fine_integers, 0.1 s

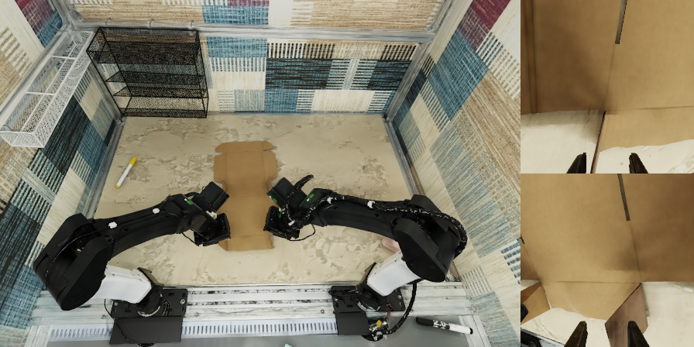R 190 -35 63, 11 39 -91, -21 -89 -41, 30. L 173 111 49, 7 -32 -94, 20 -92 33, 30. Camera -163 27 882, 57 -3 -82, -2 -100 3
18997,-3493,6314,-27035,3263,-869,3020,17282,11118,4913,27900,3036,488,3048

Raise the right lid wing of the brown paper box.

18371,-4254,6918,-27439,3610,-706,3042,17594,10270,6828,27536,3133,589,3040
